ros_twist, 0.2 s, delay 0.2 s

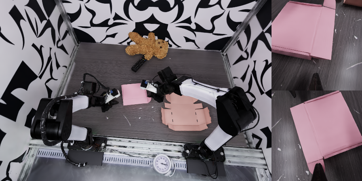R 276 -8 83, 8 57 -82, 99 -14 0, 0. L 236 182 40, 28 -73 -63, -93 -37 2, 0. Camera -120 46 840, 49 3 -87, 8 -100 1

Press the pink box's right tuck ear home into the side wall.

right_twist: {linear: {x: 0.003, y: -0.001, z: -0.023}, angular: {x: 0.00, y: 0.00, z: 0.00}}
right_gripper: {position: 0.000}
left_twist: {linear: {x: 0.004, y: 0.001, z: 0.007}, angular: {x: -0.01, y: -0.02, z: 0.00}}
left_gripper: {position: 0.000}
